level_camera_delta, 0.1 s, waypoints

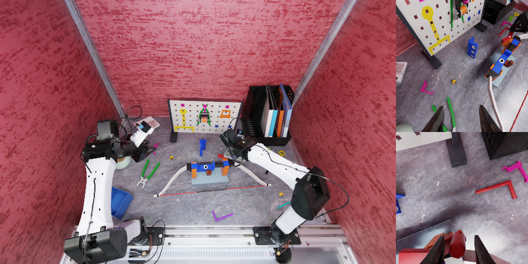R 200 735 459, 13 87 48, 97 0 -26, 35. L -194 584 399, 54 64 55, 71 1 -71, 44. Camera 879, 1 77 63, 100 -2 0

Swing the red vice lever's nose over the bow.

R498500500500498500501 L500501501500499500499
